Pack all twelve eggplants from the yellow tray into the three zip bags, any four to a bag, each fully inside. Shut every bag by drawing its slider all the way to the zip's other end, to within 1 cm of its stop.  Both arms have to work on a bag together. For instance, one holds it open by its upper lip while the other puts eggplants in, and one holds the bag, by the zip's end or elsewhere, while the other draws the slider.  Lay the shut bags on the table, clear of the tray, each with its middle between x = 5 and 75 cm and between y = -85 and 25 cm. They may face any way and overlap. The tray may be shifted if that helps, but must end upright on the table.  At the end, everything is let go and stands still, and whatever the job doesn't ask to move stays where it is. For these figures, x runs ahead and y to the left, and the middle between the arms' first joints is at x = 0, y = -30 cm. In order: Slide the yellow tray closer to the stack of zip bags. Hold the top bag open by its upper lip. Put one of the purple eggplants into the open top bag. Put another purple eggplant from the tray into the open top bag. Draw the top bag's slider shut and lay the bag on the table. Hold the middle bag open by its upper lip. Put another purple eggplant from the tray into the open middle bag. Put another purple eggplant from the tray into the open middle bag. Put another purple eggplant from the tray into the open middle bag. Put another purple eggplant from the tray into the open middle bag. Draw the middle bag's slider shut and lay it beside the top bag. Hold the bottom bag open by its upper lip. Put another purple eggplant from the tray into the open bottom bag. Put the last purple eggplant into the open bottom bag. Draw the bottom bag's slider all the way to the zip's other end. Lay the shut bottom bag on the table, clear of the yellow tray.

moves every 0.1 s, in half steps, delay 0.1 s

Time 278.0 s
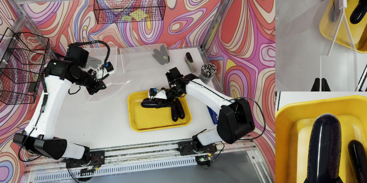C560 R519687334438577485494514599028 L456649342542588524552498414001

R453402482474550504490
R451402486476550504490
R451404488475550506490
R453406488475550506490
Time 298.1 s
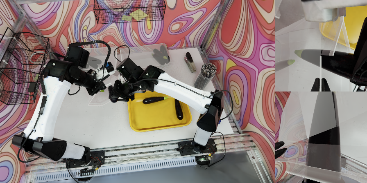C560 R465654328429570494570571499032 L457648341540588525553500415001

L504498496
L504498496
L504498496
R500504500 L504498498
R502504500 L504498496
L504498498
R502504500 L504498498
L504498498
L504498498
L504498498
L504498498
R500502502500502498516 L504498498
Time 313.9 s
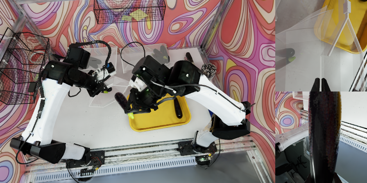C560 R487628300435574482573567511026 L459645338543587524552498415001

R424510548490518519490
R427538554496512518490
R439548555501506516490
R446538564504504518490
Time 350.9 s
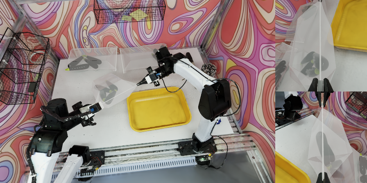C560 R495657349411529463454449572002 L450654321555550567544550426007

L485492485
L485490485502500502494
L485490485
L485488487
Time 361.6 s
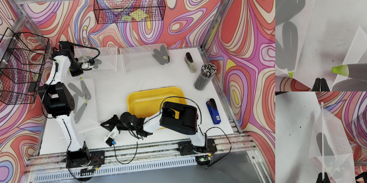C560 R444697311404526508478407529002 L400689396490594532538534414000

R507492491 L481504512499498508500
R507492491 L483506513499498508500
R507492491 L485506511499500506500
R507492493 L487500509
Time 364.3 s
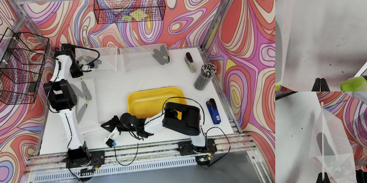C560 R445696309404528508476408530002 L396700397490598518539521410000

L507512495493500493500
L507508495495500493500
L507504495497500494500
L507504495499500494500
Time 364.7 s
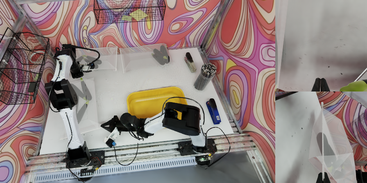C560 R445696309404528508476408530002 L396701397491598516539518410000

L507504495
L507504495
L507504495
L505504494
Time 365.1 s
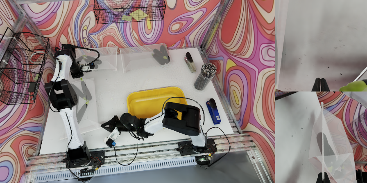C560 R445696309404528508476408530002 L396701396492598516539518410000

L502504496
hold
hold
hold
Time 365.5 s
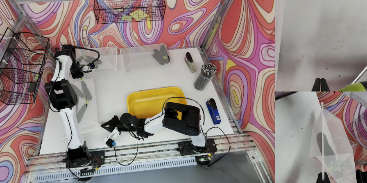C560 R445696309404528508476408530002 L397702396493599515539517410000

L502494496
L505488492
L505486492
L507480493
L509472493506500503500
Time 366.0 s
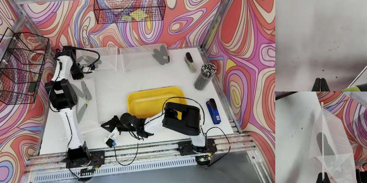C560 R445696309404528508476408530002 L397704394494599513539514409000

L511468493508500503500
L512464495512500503500
L510464501512500503500
L510468499510500503500
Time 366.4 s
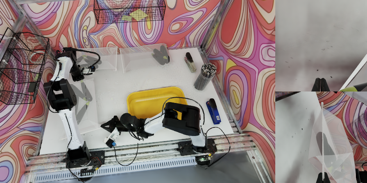C560 R445696309404528508476408530002 L398705392494599512539514409000

R500500504 L510474495506500503500
R500500504 L513476491
R500500504 L514478483
R500502504 L514480483
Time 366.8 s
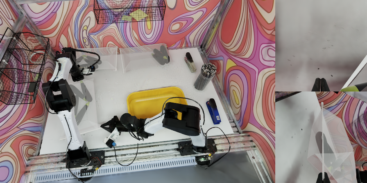C560 R445696309404527508476408530002 L398704392493599515539517410000

R500502504 L516484483
R500504504 L515486485
R500504502 L515488485
L515488485
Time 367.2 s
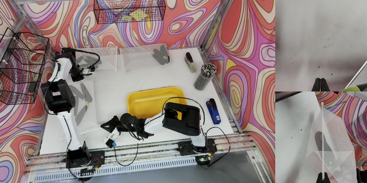C560 R445695309404527507476408530002 L398703392493598517539519410000

L515488485
L515490485
L513492487
L509494489
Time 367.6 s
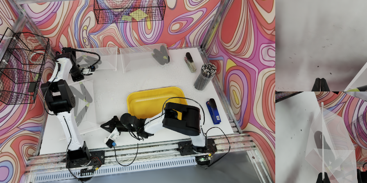C560 R445695308404527507476408530002 L399702391492598517539519410000

R500504502 L503496492
R500504504 L499496494
R500504504 L498496496
R500504504 L498496498
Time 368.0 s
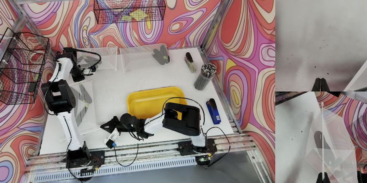C560 R445695308404527506476408530002 L400702390493598516539517410000

R500504504
R500504504
R500504504
R500504504
R500504504
R500504504
R500502504
R500504504
R500504504
R502504504 L494496503496500498500
R502502504 L487492509492502497500
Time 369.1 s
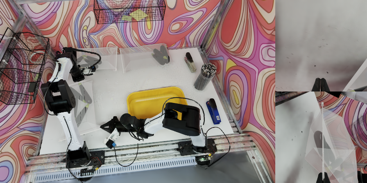C560 R445695308404527506476408530002 L400701390493599515539517410000

R502504504 L485496515492502497500
L485516529
R499496488 L481532528
R497496486 L477532532
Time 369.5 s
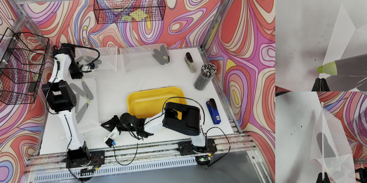C560 R445696310405528510476408530002 L400696389494599511540512409000

R499496488 L474524542508502503500
R499496490 L474520544510502503500
R499496490 L478522540510502503500
R499496492 L481524536510502503500
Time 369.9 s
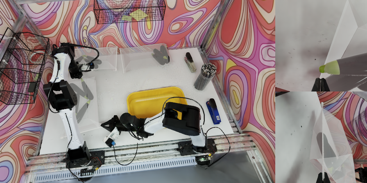C560 R445696310405528510476408530002 L399696390495599509540510409000

R499496494 L483528533508504503500
R500496496 L483528535508504503500
R500498496 L483528535508502503500
L483528537510502503500
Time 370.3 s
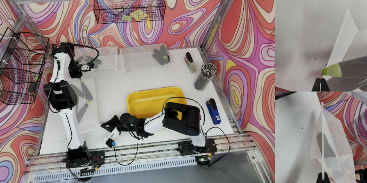C560 R445696309404528508475408530002 L399696390495600509540510409000

L485524533510502503500
L487512531512502503500
L492504525510502503500
R502504500 L497504516506502501500
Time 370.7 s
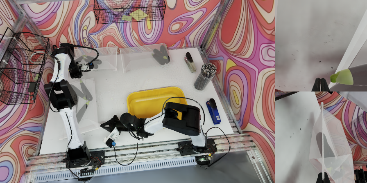C560 R445695309404527508476408530002 L397698393494599511539512409000

R502504500 L499504508
hold
hold
hold
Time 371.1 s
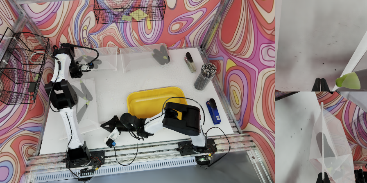C560 R445696309404527508476408530002 L397699394494599512539513409000

hold
L503500494498500500500
L503500488496498498500
L505502484492500497500
L508504483492498497500
L508506481490500497500
L508506479490500497500
L510506475488500495500
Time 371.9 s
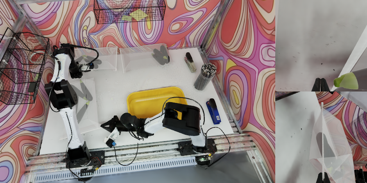C560 R445696309404527508476408530002 L397700393495599511539512409000

L510508475488498495500
L510508473488498495500
L510508473488498497500
L508508475490500497500
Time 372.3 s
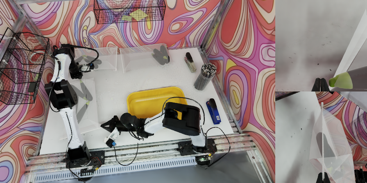C560 R445696309404527508476408530002 L398700392497600508539509408000

L508506479490500497500
L508500481492500497500
L505496484
L505496486
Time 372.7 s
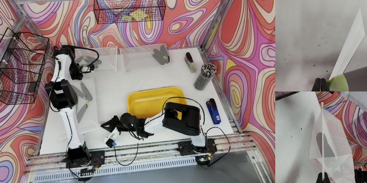C560 R445696309404527508476408530002 L398701390498600506539506408000

L505496488
L505496488
L503496492
L502496496
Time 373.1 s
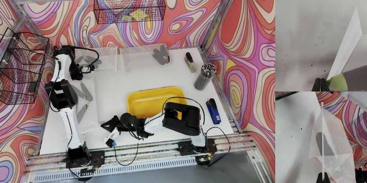C560 R445696309404527508476408530002 L399701389498600504539505408000

L502496498
L502496498
L502496500
L502496500
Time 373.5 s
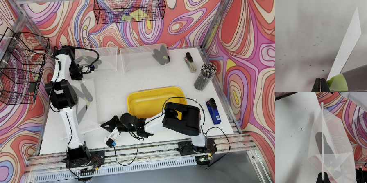C560 R445696309404527508476408530002 L399701389498600503539504408000

L502496500
L500496502
hold
L500496500
L500496502
hold
hold
hold
L500496502
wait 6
L502500500502500502500
L504502498504500502500
L505502492
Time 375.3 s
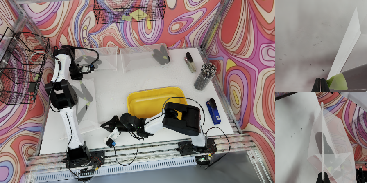C560 R445696309404527508476408530002 L399701389498600503539504408000

L503500488
L503498490
L503500490500498502500
L503500492
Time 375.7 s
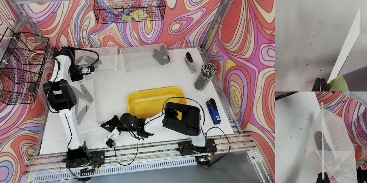C560 R445695309404527508477407530002 L399701387498600504539505408000

L503502490
L498500498500500502500
L496496504502500502500
L490492519508500505500
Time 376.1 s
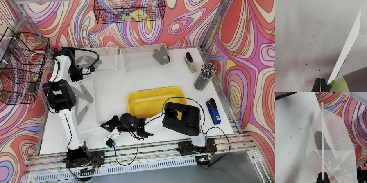C560 R445695309404527508477407530002 L399701387498600504540505408000

L483488533511500507500
L484472547523500512500
L485462555531498517500
L494450546532500519500
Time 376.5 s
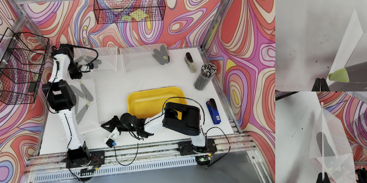C560 R445696309404528508476408530002 L398697391496599512540513409000

L503426536536500519500
R498496502 L504434526529500515500
R498496502 L498454522521498512500
L490486517511496509500
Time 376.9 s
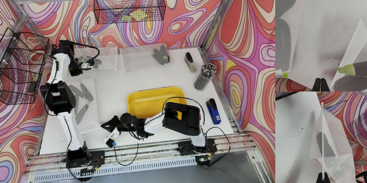C560 R445696309404528508476408530002 L400688395490596525537527411000

R498496500 L491508511503496506500
L491510507502498504500
L491510507
L493510505
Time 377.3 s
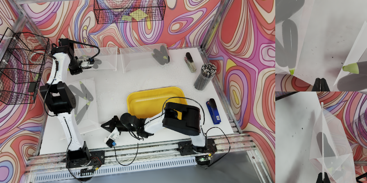C560 R445696309404528508476408530002 L400687396489595528537530412000

L496510504
L498510502
L498506502
hold
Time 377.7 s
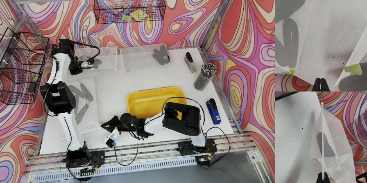C560 R445696309404528508476408530002 L399687396487595528537531412000

hold
hold
hold
hold
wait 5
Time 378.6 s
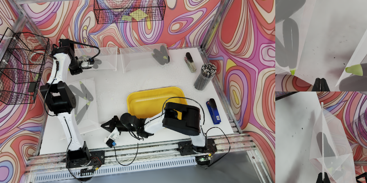C560 R445696309404528508476408530002 L399688397487595529537531412000

hold
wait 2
R500498500500502500529 L511484491504506502530
R500498500500502500529 L521464484510514503530
R518486498498502498519 L531446467514520505520
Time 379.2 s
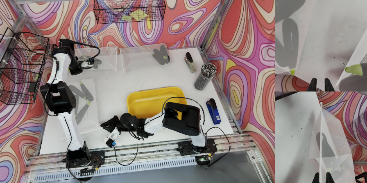C560 R445696309404528508476408530020 L399688396487595528537530412019

R535472493499500494500 L536416457520524506500
R561450489499498494500 L544392456528526506500
R581426487499498494500 L548390454528528504500
R573430488 L540416457522524504500
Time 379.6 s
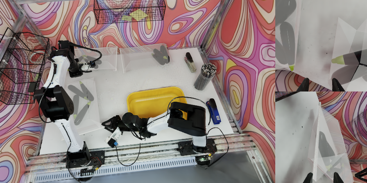C560 R450692309405529509475408531029 L404681388488594532528534410029

R559454489498498496500 L529444468516518501500
R545490490499498492500 L520466478512512501500
R541514490497496488500 L516476481510510501500
R537512491497496490500 L516474483510508501500
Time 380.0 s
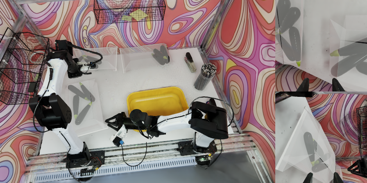C560 R457680308404525510479407530029 L407674383490592538521539410029

R533498493499496494500 L515468487512508501500
R531492491 L515464487512508501500
R529492488 L515466487512506501500
R529496488500496496500 L515470485510506499500
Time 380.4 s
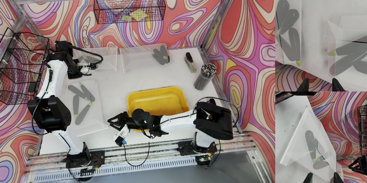C560 R459679308404526510478407530029 L408672381490592539519540410029

R527500490 L513474487510506499500
R523506492501496494500 L511476491510506499500
R519508492499496494500 L509478493508504501500
R517510491501496494500 L508478497508504501500
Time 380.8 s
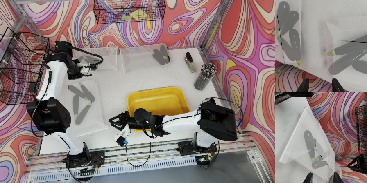C560 R461677308404525510479407530029 L409671380491591540518541410029

R517510491500496496500 L506478497508504501500
R517508491500496496500 L506478497508504501500
R515506493 L506480497508504501500
R508500495 L506486499506502501500
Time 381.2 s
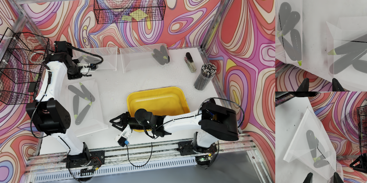C560 R462678307404526509478408531029 L410670379491591541517542411029

R504502496 L504496500
R502504498 L502504502
R500506500 L498506502
L498504502
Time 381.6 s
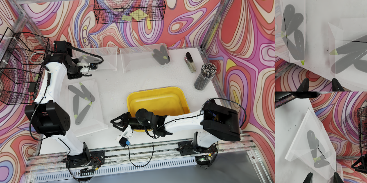C560 R463678307404527508477407530029 L410668379491590543516544412029

hold
hold
hold
hold
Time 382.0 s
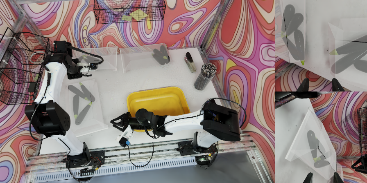C560 R463678307404527508477407530029 L410668379491590544516544412029

hold
hold
hold
hold
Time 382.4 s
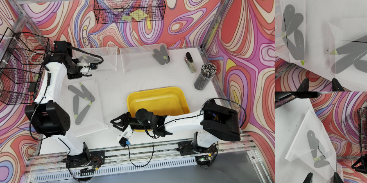C560 R463678307404527508477407530029 L410668379491590544516544412029

hold
hold
hold
hold
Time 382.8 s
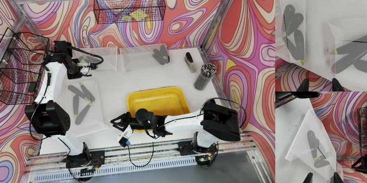C560 R463678307404527508477407530029 L410668379491590544516544412029

done
